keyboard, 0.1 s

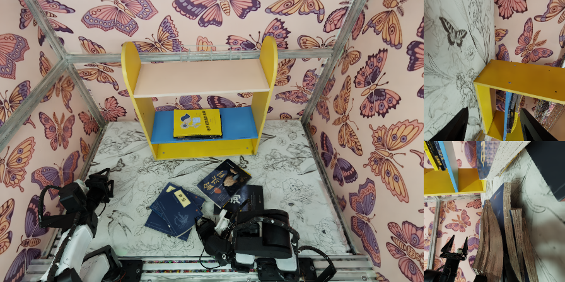R -68 829 298, -55 24 80, 14 97 -20, 14. L -413 730 427, 7 32 94, 2 -95 32, 61. Camera 882, -1 77 64, 100 1 0

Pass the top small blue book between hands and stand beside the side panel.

R> a1 r7 w1 x12 L> x1
